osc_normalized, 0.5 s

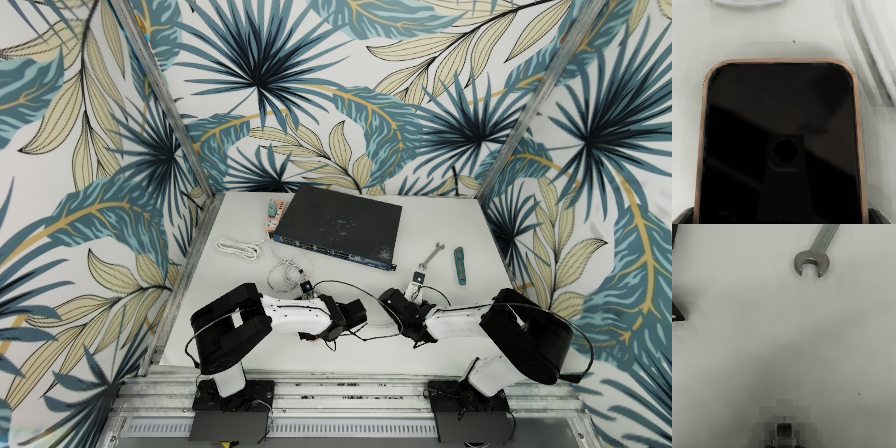R 273 -199 29, 73 -29 -62, -34 -94 4, 9. L 203 114 33, 47 28 -84, 45 -89 -5, 74. Camera -110 59 875, 63 -2 -78, 0 -100 2

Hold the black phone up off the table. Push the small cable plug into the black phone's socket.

[-0.002, -0.003, 0.010, 0.002, 0.004, -0.006, 1.00, 0.007, 0.002, -0.001, 0.006, 0.004, 0.000, 0.28]
